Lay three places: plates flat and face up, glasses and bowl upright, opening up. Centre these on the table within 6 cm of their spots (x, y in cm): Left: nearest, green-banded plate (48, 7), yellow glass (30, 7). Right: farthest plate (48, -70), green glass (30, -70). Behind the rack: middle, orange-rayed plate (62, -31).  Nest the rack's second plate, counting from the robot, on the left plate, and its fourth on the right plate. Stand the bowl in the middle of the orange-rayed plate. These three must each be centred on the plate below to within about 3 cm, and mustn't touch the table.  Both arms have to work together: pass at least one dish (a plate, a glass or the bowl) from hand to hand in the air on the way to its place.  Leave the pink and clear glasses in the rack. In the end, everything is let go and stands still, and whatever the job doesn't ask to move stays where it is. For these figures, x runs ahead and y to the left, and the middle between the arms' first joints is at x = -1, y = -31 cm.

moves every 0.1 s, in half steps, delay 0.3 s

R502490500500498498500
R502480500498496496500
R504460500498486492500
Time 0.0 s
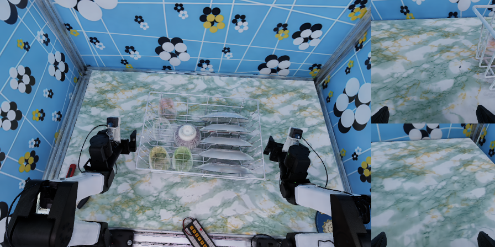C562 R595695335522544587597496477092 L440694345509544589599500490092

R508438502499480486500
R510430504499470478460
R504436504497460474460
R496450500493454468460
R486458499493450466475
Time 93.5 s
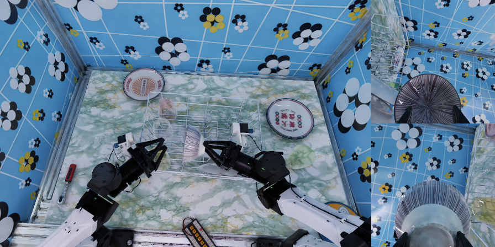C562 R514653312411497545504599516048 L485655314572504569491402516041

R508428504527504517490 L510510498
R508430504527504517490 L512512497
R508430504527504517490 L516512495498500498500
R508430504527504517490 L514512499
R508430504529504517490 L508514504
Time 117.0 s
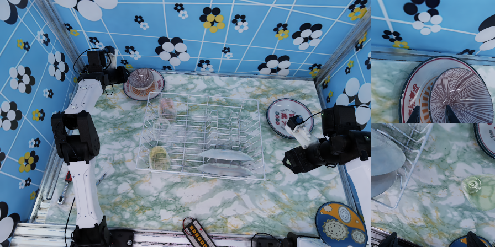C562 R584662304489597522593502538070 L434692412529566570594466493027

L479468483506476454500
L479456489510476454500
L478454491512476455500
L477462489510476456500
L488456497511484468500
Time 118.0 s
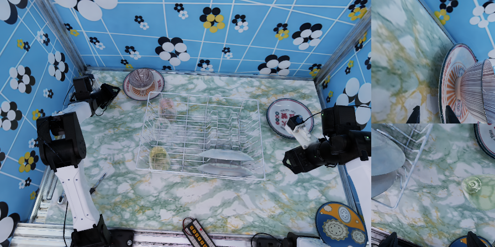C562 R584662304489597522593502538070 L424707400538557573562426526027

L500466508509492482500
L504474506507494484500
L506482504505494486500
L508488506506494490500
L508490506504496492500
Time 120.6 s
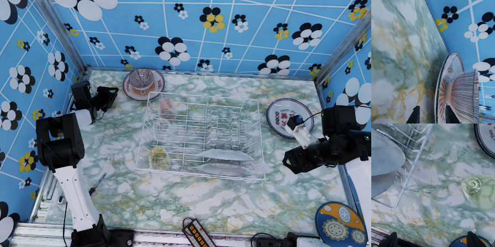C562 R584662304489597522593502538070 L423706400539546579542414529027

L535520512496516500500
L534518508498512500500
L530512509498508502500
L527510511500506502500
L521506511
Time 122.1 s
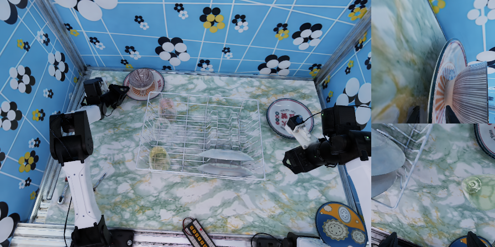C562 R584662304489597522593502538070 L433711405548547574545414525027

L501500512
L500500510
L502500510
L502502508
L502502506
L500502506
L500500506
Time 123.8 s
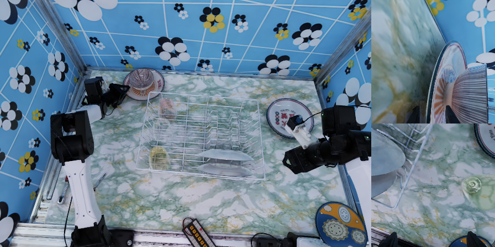C562 R584662304489597522593502538070 L434711406547546575545414525027

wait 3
L500504500
L500506498
L500504498
hold
hold
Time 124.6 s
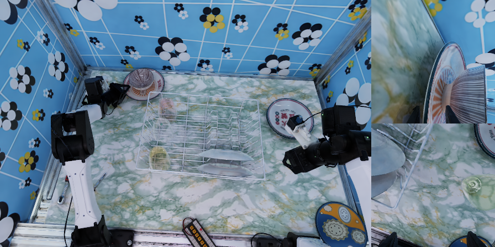C562 R584662304489597522593502538070 L434710407547546575545414524027

L500502498498500500473
L500502498498500500473
L500500498498500500490
hold
hold
hold
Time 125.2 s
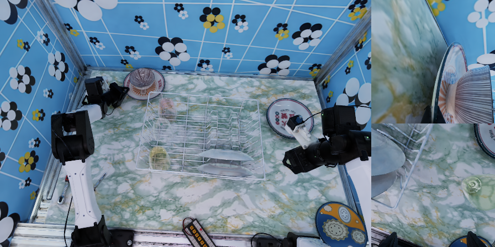C562 R584662304489597522593502538070 L434711407547547575545414525005

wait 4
L504498500500502500495
L508496500500504500495
L522496503500508500496
L536496504500512500495
L560496507502518500495
L580500508502524500496
L598504506502530500496
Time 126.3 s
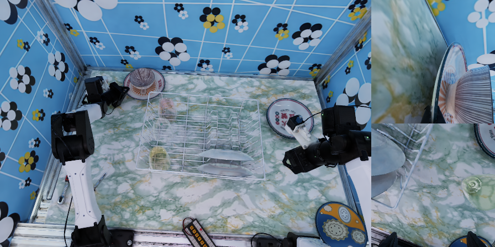C562 R584662304489597522593502538070 L434711407547547574545415526005

L606506503500534498496
L608506499500536498496
L608508495500536496496
L606508491498536496496
L606508489498536496496
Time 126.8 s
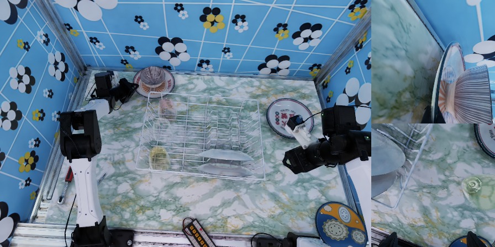C562 R584662304489597522593502538070 L446710410554548569549415520005

L606508487498536496496
L605508485498536496496
L605508481498536496496
L601508480498534496496
L577510479498528496496
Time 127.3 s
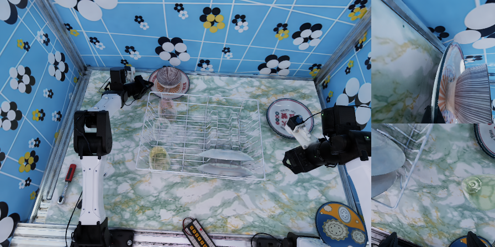C562 R584662304489597522593502538070 L464710412565548559552415511005

L567508479498524496496
L559508481498522496496
L553508484498520496496
L549508482498518496496
L547508480498518496496
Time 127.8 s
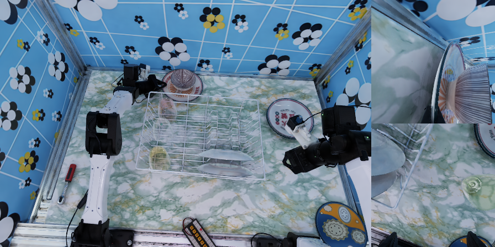C562 R584662304489597522593502538070 L478710412573548549553415504005

L545508480498518496496
L543510482498516496496
L541510482498516496496
L537510482498514496496
L537510482498514496496
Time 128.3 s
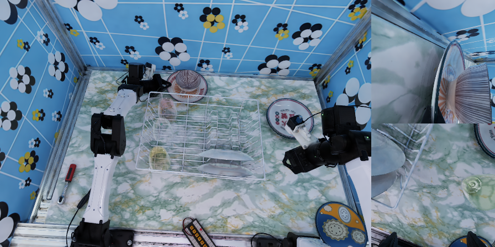C562 R584662304489597522593502538070 L484710412575548545553415501005

L535510482498514496496
L531510483498512496496
L527510483498512496496
L525510483498510496496
L521508485498510496496
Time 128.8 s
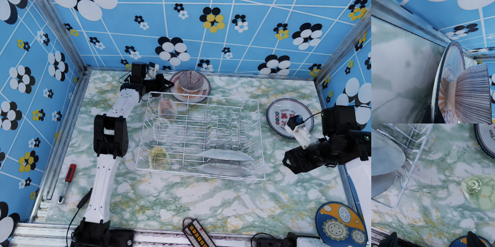C562 R584662304489597522593502538070 L487710412577548543553415499005

L523508483498510496496
L521510483498510496496
L523510483498510496496
L521510483498510496496
L521508483498510496496
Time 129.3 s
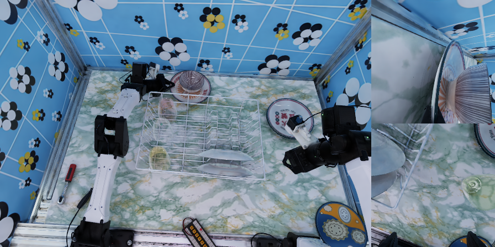C562 R584662304489597522593502538070 L487710411577548542553415499005

L523510483498510496496
L521510483498510496496
L521508483498510496496
L521508485498510496496
L521508483498510496496
L521510483498510496496
L521510483498510496496
L521508483498510496496
L521510483498510496496
L521510483498510496496
L521510483498510496496
L521510483498510496496
L521510483498510496496
L521508485498508496496
L517508487498506496496
L510506492
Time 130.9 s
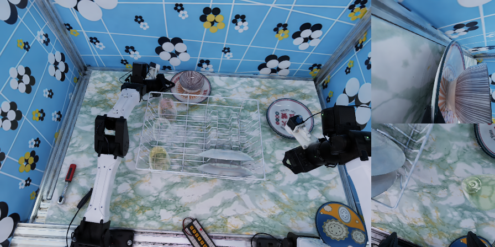C562 R584662304489597522593502538070 L488710411577548541553415499005

L504506496
L498506498
L496506500
L496506500
L496506500
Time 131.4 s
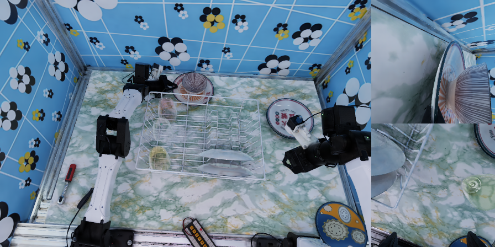C562 R584662304489597522593502538070 L491710409579547538552415497005

L496508500
L496510500500500496496
L496512500
L496510500502500496529
L494506500500498496529
L494500502502498498520
L488500505
L486498505498494500500
L486498505498494500500
L486498505498494502500
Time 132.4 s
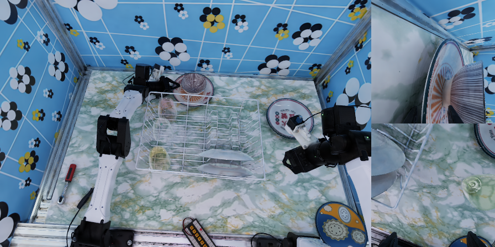C562 R584662304489597522593502538070 L492710409582544537550413495032

L486498507496494502500
L486498507496494502500
L486498507496492502500
L486498507498492502500
L486498507498492502500
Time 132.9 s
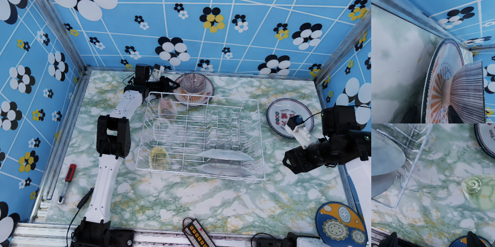C562 R584662304489597522593502538070 L492710409582544537549413494032

L486498507498492502500
L484498507498492502500
L484498507498492502500
L484498507498492502500
L484498507496492502500
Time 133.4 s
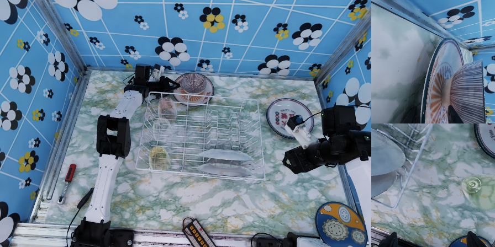C562 R584662304489597522593502538070 L492710409582544537549413494032

L484498507496492502500
L484498507496492502500
L484498507496492502500
L484498507496492502500
L484498507496492502500
L484498507496492502500
L484498507496492502500
L486500507498494502500
L490498504498494504500
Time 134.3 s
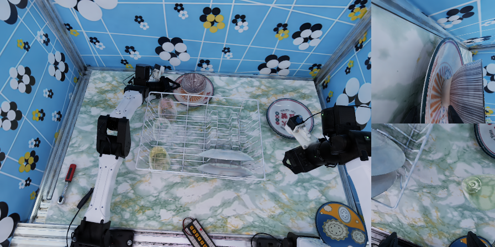C562 R584662304489597522593502538070 L492710409582544537549413494032

L492498504
L490500504
L490498504
L490498504
L490498504
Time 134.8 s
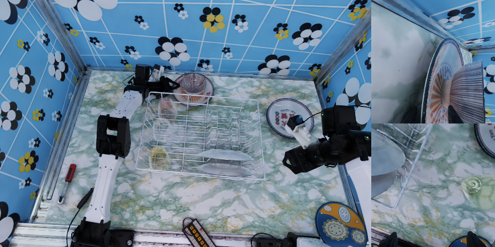C562 R584662304489597522593502538070 L492710409582544537549413495032

L484498505
L478496505
L466492505
L454490506
L432482507
L416474508
L410454506502498504500
L416436502506502506500
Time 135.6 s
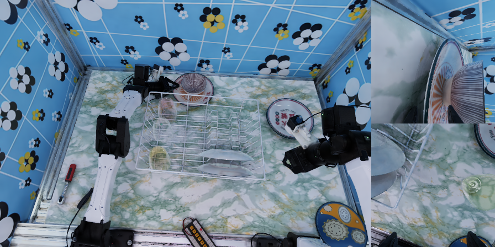C562 R584662304489597522593502538070 L490710409582544537549413496032

L436406491515508513500
L455376484523514519500
L483344471533522527500
L495358480533518521500
L507360472537520526500
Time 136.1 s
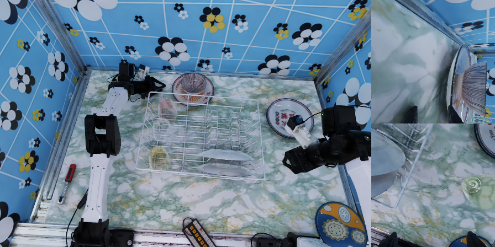C562 R584662304489597522593502538070 L474710408579550537553415503032

L518380453535524532500
L527396433532528539500
L535406424532528539500
L535414426534528539500
L525432441529522533500
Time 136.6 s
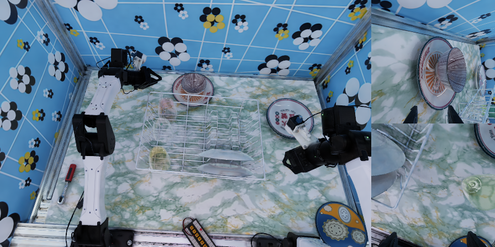C562 R584662304489597522593502538070 L473689401574557536565425485032

L524440445531522531500
L521450441529520531500
L521454441527520529500
L527446439531522527500
L531442439533522527500
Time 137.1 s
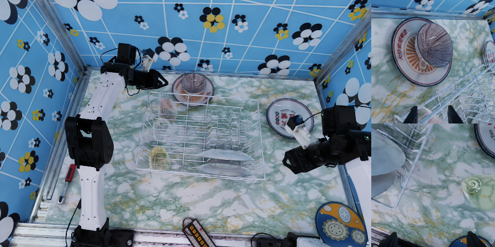C562 R584662304489597522593502538070 L480678388567566533574441467032

L529448437533520527500
L531446441535520524500
L530448443537520524500
L528450445537520522500
L528452443539520522500
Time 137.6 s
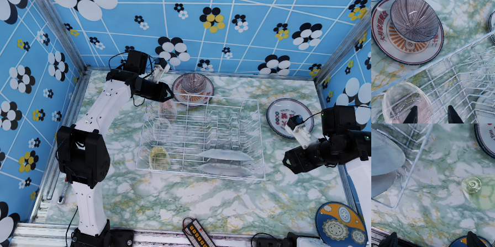C562 R584662304489597522593502538070 L487674370558576530578460452032

L530452443539520522500
L530454443539520520500
L521458471533514513500
L519462469533512513500
L520464463535514514500
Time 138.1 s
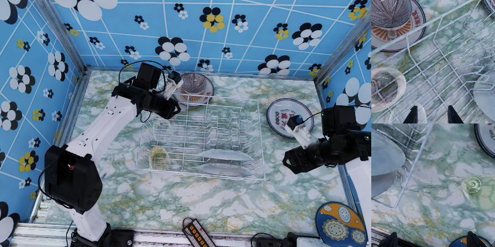C562 R584662304489597522593502538070 L493671355551580532575477438032

L524466445537516516500
L535458438541520516500
L533456442543520514500
L530462451541518514500
L528470451539518514500
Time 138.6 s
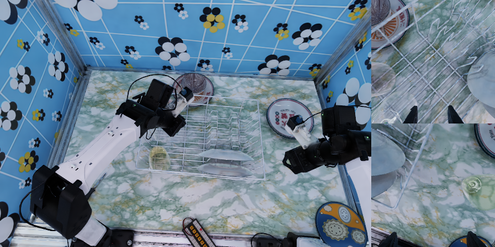C562 R584662304489597522593502538070 L497669341545582536569494428032

L530472451539518512500
L528474455538518510500
L528472453540518510500
L530470453540518510500
L530470459538516508500
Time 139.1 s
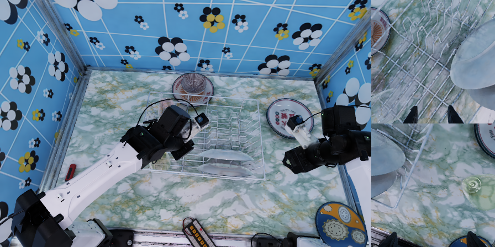C562 R584662304489597522593502538070 L504668322542580543554515417032

L530470459538518506500
L528474455540518506500
L526474461536516504500
L528472463538516502500
L527472471536514500500
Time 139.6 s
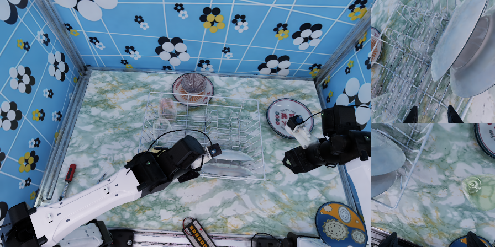C562 R584662304489597522593502538070 L510669307542577549537534414032

L527476471534514501500
L521472483530510497500
L522472493528506495500
L520474497524504495500
L524474497522506493500
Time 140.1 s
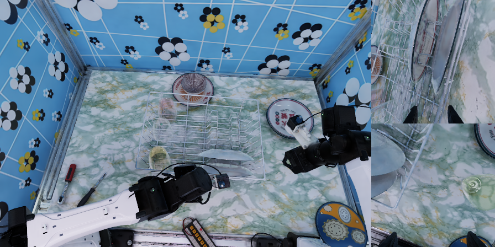C562 R584662304489597522593502538069 L513670295544572554521550416032

L522476497520504493500
L520478499520504493500
L518478501516502491500
L520480503516502491500
L522480505516502491500
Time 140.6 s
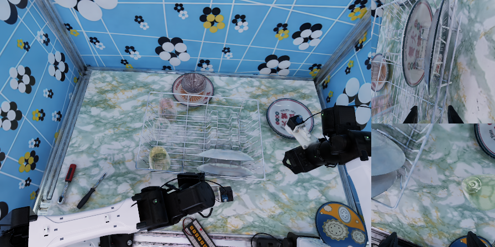C562 R584662304489597522593502538069 L515671291546568557514558420032

L522480505516502491500
L518480507512500491500
L516482509510498492500
L514482509508498492500
L514482509508498492500
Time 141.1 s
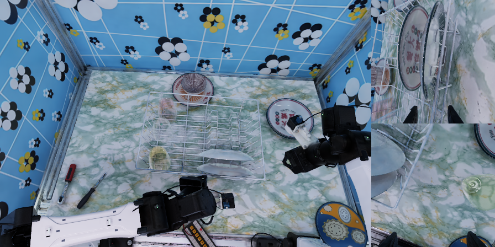C562 R584662304489597522593502538069 L517671289547566559511562422032

L514484509508498494500
L512482509508498492500
L514484509508498492500
L514484509506498492500
L514482509506498492500
L514482509506498494500
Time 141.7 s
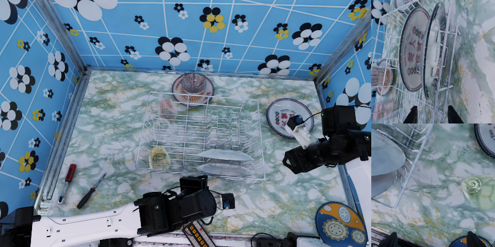C562 R584662304489597522593502538069 L517671289548565560511563423032

L514482509506498492500
L512482509506498492500
L512482509506498494500
L514482509506498494500
L514482509506498494500
L512482509506498494500
L512482509506498492500
L514482509506498492500
L512482509506498492500
L514482509506498494500
L514482509506498494500
L514482509506498492500
L512482509506498492500
L512482509506498494500
L514482509506498494500
L514482509506498492500
L514482509506498492500
L512482509506498494500
L512482509506498492500
L514482509506498492500
L514482509506498492500
L514482509506498492500
L514482509506498492500
L514482509506498492500
L512484507506498494500
L508486508504498496500
L506490504
L506492504
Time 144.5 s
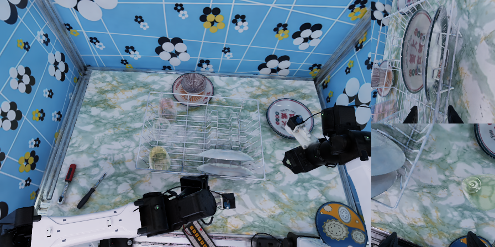C562 R584662304489597522593502538069 L518670290549563560512563424032

L506492504
L506492504
L506492502
L506492502
L508494506504500498500
L512498509508498498500
L521508519512498497500
L527518527514498497500
L527524531512498497500
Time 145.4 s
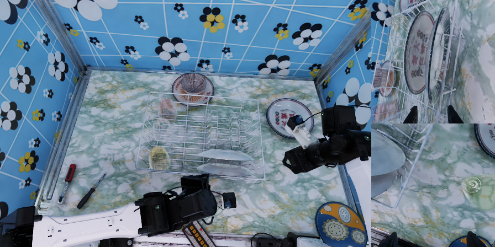C562 R584662304489597522593502538069 L518670290549562562513565425032

L525524533508498500500
L521518531506498498500
L515510525506498498500
L515504519
L513504517
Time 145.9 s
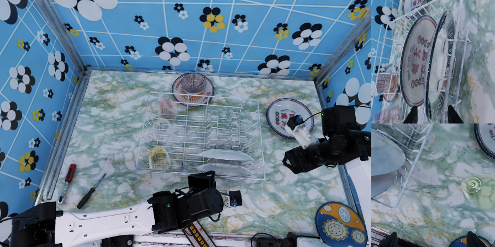C562 R584662304489597522593502538069 L524674294549558565513569429032

L511508520
L509508520
L511504516
L511502512
L513502511
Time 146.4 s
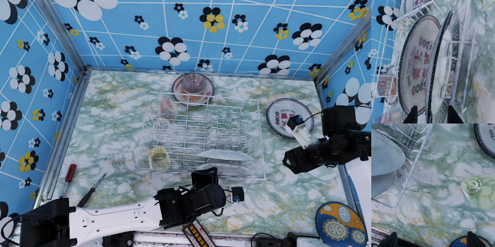C562 R584662304489597522593502538069 L526676297548557567514570430032

L510500510
L510498506
L510496502498502496500
L510496502498502496500
L510496502498502496500
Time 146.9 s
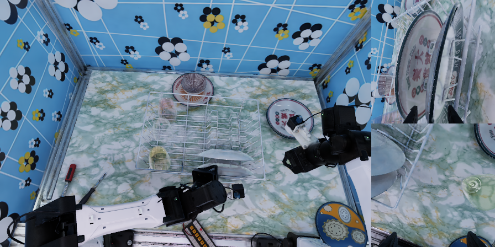C562 R584662304489597522593502538069 L526678300547557568514571431032

L510496502498502496500
L510496502498502496500
L508496500
L508496500
L508496500
L508496500
L508496500
L508496500
L508496500
L506496502
L506496502
L504494504
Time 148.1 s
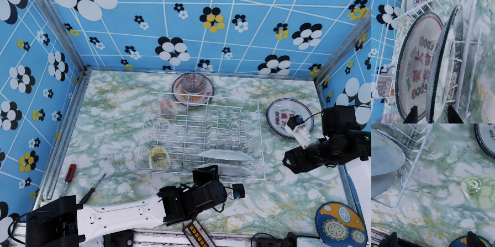C562 R584662304489597522593502538069 L527678300548556568514571431032

L504494502
L504492502
L504492502
L504492502
L502494502
L502494502
L502496502
L502496502
L502496502500500498468
L502496502500500498468
L502496502500500498487
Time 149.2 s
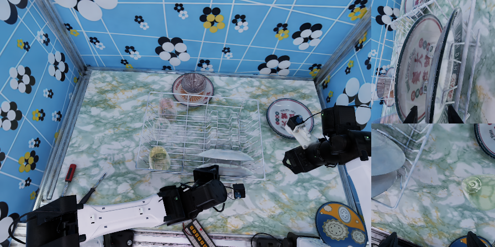C562 R584662304489597522593502538069 L527678300549556567514570430032

L500502498498502500495
L500502496498502500495
L500502496498502500495
L500502496
L500502496
L500500496
L500496496
L500484498
L500472500
L500452502
L500432502502500498495
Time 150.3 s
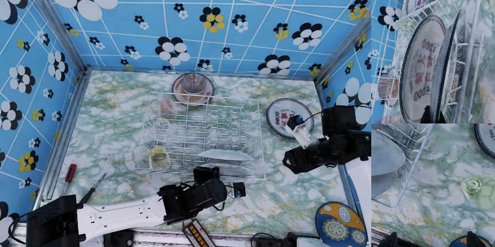C562 R584662304489597522593502538069 L527677301549556567515571431006

L500408502508500496495
L502386502514498491495
L502366492517498487495
L503348484521498483495
L499338470525496481495
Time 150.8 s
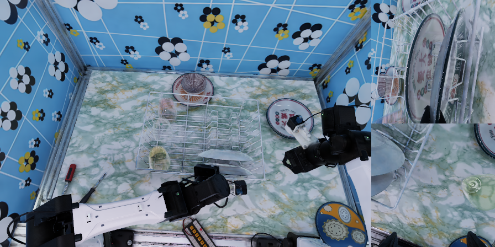C562 R584662304489597522593502538069 L527675301546561565510569428006

L492338462527494483495
L482340453525492483495
L472344447523490485495
L450348448519488483495
L430348455517484483495
